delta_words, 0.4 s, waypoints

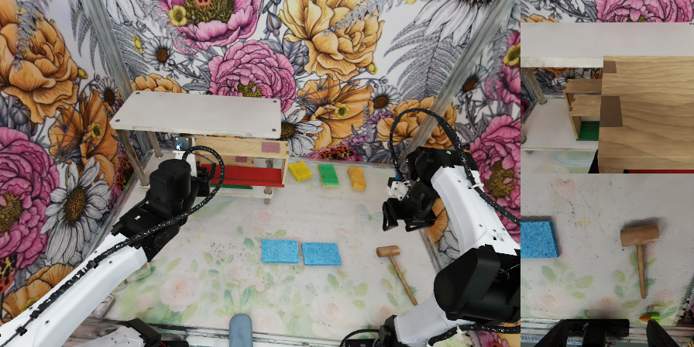R 398 592 378, 0 100 -1, 100 0 -1, 62. L -150 461 468, 3 23 97, 100 2 -3, 7. Camera 790, 3 72 69, 100 -4 0

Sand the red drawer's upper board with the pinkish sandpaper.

R up 1 tipaway 0 open 1 L left 61 up 108 away 26 tipaway 6 cw 2 tipright 3 close 7
